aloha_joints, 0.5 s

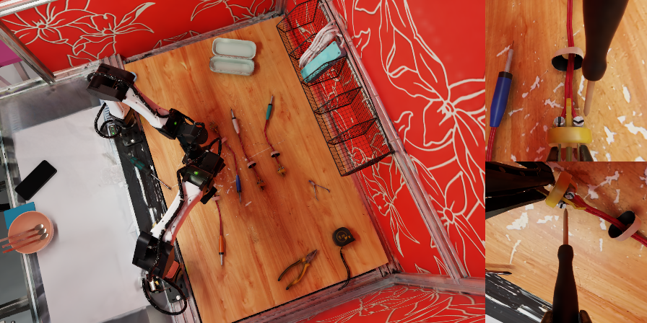R joints 45 96 77 -72 -10 14, 187 -75 121, -12 12 -99, 50 -85 -16, 18. L joints -42 95 38 11 26 55, 233 -3 47, 18 -74 -64, -92 12 -39, 14. Camera 246 -350 1400, 9 24 -97, 94 -33 1
[-0.725, 1.661, 0.657, 0.187, 0.447, 0.958, 0.15, 0.792, 1.668, 1.340, -1.256, -0.171, 0.251, 0.19]

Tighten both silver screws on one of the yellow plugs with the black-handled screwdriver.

[-0.728, 1.660, 0.652, 0.205, 0.446, 0.958, 0.00, 0.793, 1.671, 1.367, -1.266, -0.164, 0.248, 0.04]
